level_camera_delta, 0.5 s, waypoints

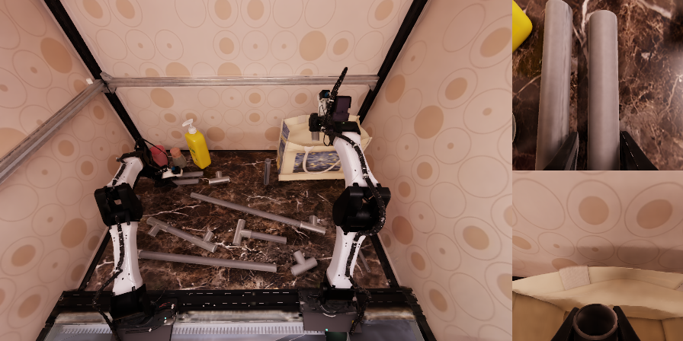R 250 474 676, -11 46 88, 99 1 12, 32. L -407 777 570, 51 83 21, 10 19 -98, 40. Camera 795, 0 77 64, 100 -1 0

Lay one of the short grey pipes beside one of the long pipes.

R500500500500500500534 L500501499500500500460
